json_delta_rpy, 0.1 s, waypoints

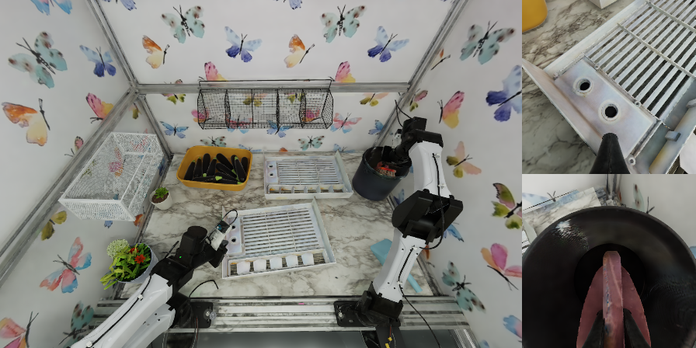R 506 -495 193, 43 -21 -88, -37 -93 4, 17. L 213 175 71, 56 -46 -69, -63 -77 0, 0. Camera -53 42 802, 63 0 -77, -1 -100 0

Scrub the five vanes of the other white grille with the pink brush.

{"right": {"position": {"x": 14.3, "y": -0.5, "z": -37.2}, "rotation": {"roll": 3.4, "pitch": 1.6, "yaw": 1.6}, "grip": 0.00}, "left": {"position": {"x": -4.1, "y": 3.7, "z": -5.9}, "rotation": {"roll": 1.6, "pitch": 1.7, "yaw": 0.8}}}
